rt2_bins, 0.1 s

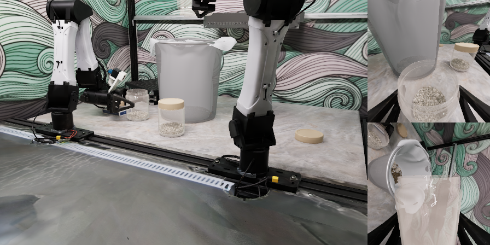R 278 -34 401, 71 52 -48, 43 22 88, 85. L 253 211 64, 32 -94 -8, -95 -32 0, 92. Camera -626 -463 324, 84 45 -30, 47 -88 0

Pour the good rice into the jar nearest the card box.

0 114 124 122 138 153 125 137 129 129 128 128 128 128 0
